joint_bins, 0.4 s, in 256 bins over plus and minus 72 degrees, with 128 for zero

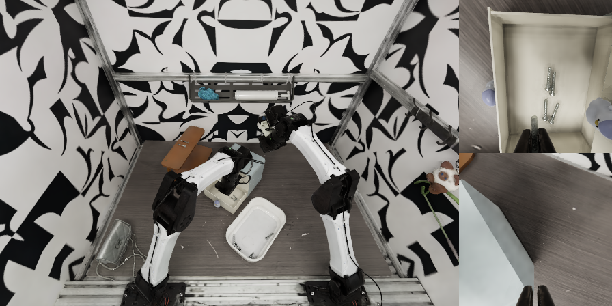R joints 23 130 141 -71 0 0, 499 -101 212, 44 17 -88, 37 -93 1, 3. L joints -38 122 106 -69 -10 -92, 360 67 92, 16 10 -98, 81 -58 7, 4. Camera -120 75 820, 69 -2 -72, -1 -100 2

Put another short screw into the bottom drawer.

128 128 128 128 128 128 9 128 133 120 142 128 127 0
